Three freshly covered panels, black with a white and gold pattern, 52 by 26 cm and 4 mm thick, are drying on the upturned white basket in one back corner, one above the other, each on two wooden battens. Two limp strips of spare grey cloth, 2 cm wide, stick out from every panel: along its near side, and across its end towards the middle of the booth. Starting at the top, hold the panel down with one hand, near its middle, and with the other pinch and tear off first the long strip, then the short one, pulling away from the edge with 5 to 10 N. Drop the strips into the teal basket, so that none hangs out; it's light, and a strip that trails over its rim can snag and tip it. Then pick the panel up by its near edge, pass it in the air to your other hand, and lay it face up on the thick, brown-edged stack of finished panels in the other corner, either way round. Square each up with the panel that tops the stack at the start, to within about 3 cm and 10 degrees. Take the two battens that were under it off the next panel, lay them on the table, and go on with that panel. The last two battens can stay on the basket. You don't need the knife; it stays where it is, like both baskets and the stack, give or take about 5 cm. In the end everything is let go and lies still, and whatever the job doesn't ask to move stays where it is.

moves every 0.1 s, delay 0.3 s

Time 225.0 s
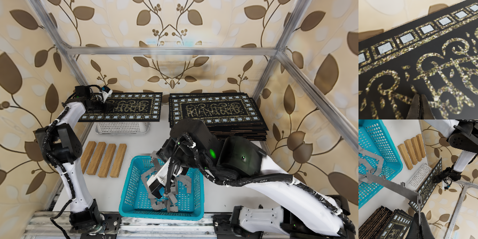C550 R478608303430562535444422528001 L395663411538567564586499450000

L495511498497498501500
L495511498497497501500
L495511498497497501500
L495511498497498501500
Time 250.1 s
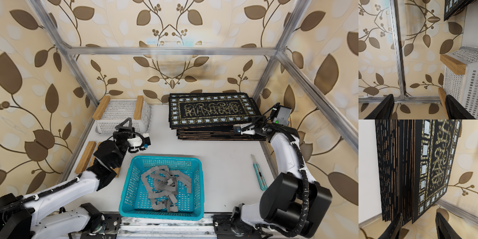C550 R581650364488568572492427568043 L440636356514501599496600499065

hold
hold
hold
hold
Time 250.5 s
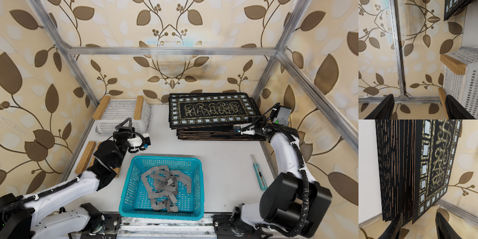C550 R581650364488569572492427568043 L440636356514501599496600499065

done
